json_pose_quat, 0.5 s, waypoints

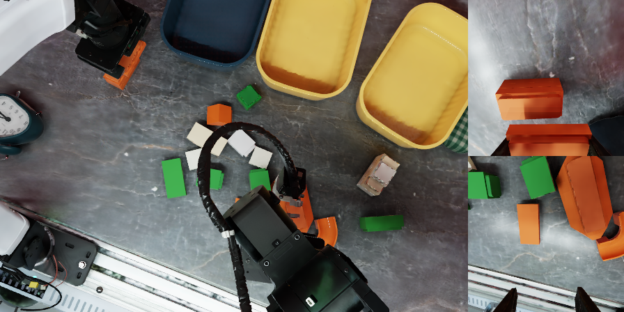R 141 -49 116, 7 13 -99, 22 -97 -11, 48. L 347 275 69, 5 -3 -100, 99 -10 5, 62. Camera 154 22 743, 14 4 -99, 36 -93 2
{"right": {"position": [0.141, -0.049, 0.116], "rotation": [0.061, -0.992, -0.107, -0.040], "gripper": 0.048}, "left": {"position": [0.347, 0.275, 0.069], "rotation": [0.027, 0.741, 0.671, 0.007], "gripper": 0.062}}

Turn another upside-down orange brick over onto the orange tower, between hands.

{"right": {"position": [0.140, -0.050, 0.116], "rotation": [0.058, -0.992, -0.107, -0.039]}, "left": {"position": [0.336, 0.285, 0.060], "rotation": [-0.002, 0.739, 0.673, 0.001], "gripper": 0.022}}
